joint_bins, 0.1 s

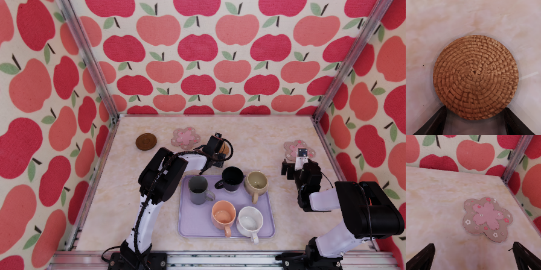R joints 0 92 18 54 11 -7, 380 -337 92, 92 -20 -35, -14 -97 18, 93. L joints -34 127 79 -3 -9 -12, 460 17 14, 60 -24 -76, -35 -94 2, 68. Camera -128 77 882, 64 0 -77, 0 -100 0

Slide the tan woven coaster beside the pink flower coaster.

128 128 128 128 128 128 255 126 137 145 118 119 117 183
